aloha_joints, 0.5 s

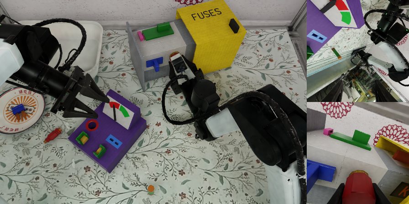R joints 27 129 54 73 9 -19, 495 -78 108, 95 32 1, 30 -89 34, 38. L joints -7 105 93 -90 54 -24, 280 133 212, -22 -78 -58, 46 -61 65, 46. Camera 15 5 708, 49 -1 -87, -1 -100 0
[-0.114, 1.833, 1.617, -1.566, 0.940, -0.412, 0.49, 0.466, 2.244, 0.940, 1.276, 0.155, -0.334, 0.40]

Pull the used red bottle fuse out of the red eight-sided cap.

[-0.166, 1.852, 1.577, -1.530, 1.105, -0.659, 0.49, 0.468, 2.243, 0.939, 1.266, 0.177, -1.421, 0.00]
